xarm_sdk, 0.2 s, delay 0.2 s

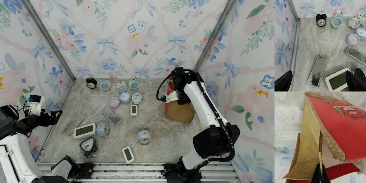R 339 -325 235, 21 -36 -91, 98 6 20, 2. L 244 410 261, 80 -6 -60, -7 -100 0, 92. Camera -46 -48 796, 63 0 -78, 0 -100 0
right.set_servo_cartesian([339.3, -325.0, 234.6, 167.6, 21.2, 88.9])
right.set_gripper_position(23)
left.set_servo_cartesian([243.5, 409.6, 261.1, 179.8, -53.2, -4.0])
left.set_gripper_position(849)

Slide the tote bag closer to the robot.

right.set_servo_cartesian([338.9, -327.4, 230.5, 165.8, 23.2, 91.3])
right.set_gripper_position(0)
left.set_servo_cartesian([243.4, 409.4, 261.1, 179.8, -53.1, -4.0])
left.set_gripper_position(850)
